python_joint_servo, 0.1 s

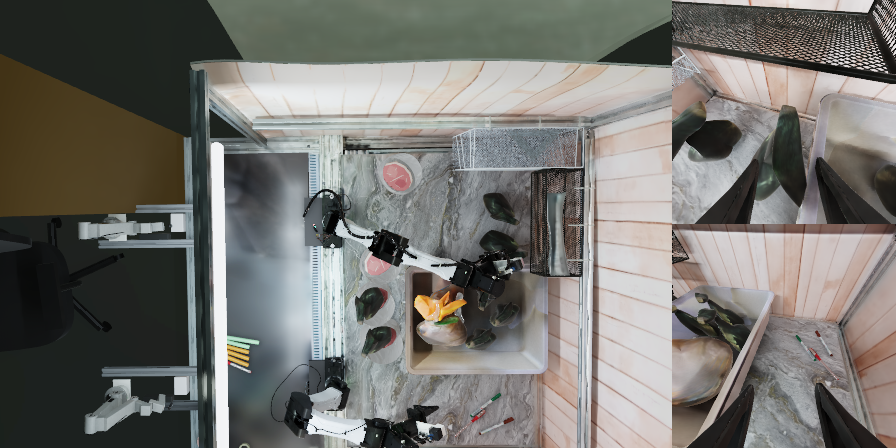R joints -17 58 51 -21 -23 -13, 339 -337 260, 88 16 -44, 17 -99 -1, 60. L joints -21 130 117 -27 -35 -24, 596 172 186, 79 30 -53, 33 -94 -4, 59. Camera 44 358 2020, -1 -3 -100, 100 -2 -1
right.servo_j([-0.289, 1.020, 0.893, -0.375, -0.408, -0.224])
right.gripper.move(0.060)
left.servo_j([-0.372, 2.261, 2.036, -0.478, -0.609, -0.412])
left.gripper.move(0.059)

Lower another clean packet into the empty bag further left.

left.servo_j([-0.355, 2.300, 2.081, -0.445, -0.584, -0.399])
left.gripper.move(0.060)
